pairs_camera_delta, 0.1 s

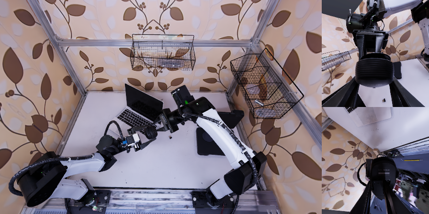R -27 90 678, -80 43 42, 41 90 -15, 22. L -45 116 697, 92 -39 0, 39 90 -18, 57. Camera 888, -1 -63 -77

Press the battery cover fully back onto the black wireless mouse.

R: position x=-9 y=+5 z=-2 rotation rx=-1.8 ry=-4.1 rz=-0.8 grip=-1 | L: position x=+0 y=-2 z=-7 rotation rx=+1.1 ry=+1.3 rz=-0.4 grip=-41
